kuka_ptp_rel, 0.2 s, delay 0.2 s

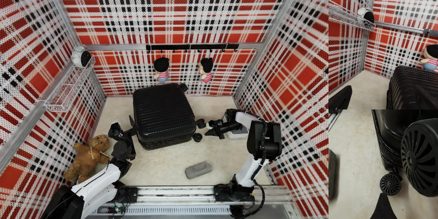R joints -6 107 70 -65 -52 -108, 310 -208 108, -2 80 -60, 100 6 3, 0. L joints -29 53 13 55 -48 -1, 298 279 279, 93 33 16, 30 -93 21, 90. Camera -121 55 878, 64 0 -77, -1 -100 -1

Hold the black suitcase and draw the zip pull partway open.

R: PTP_REL {A1 0.73, A2 4.96, A3 8.90, A4 -4.40, A5 -2.99, A6 1.27}
